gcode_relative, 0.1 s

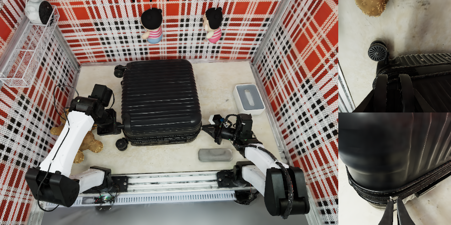R 221 -160 108, 44 84 -33, 88 -47 -1, 8. L 205 249 183, 17 -8 -98, 98 8 16, 45. Camera -166 17 930, 50 -1 -86, -4 -100 -1

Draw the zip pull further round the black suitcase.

T1 G91 G1 X-3.5 Y0.0 Z-0.4 A-0.9 B0.3 C-2.3 S0.0
T2 G91 G1 X0.0 Y0.0 Z0.0 A0.0 B0.0 C0.0 S0.0
